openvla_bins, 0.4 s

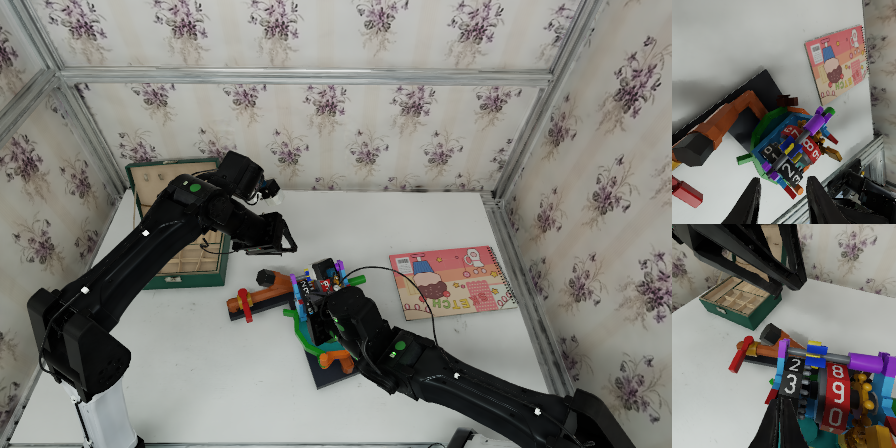R -46 144 759, -55 -26 79, 82 -34 46, 0. L -104 48 787, 53 40 75, 84 -14 -52, 33. Camera 867, 2 -65 -76

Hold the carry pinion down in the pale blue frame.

128 128 128 128 128 128 0 147 117 130 135 180 140 90
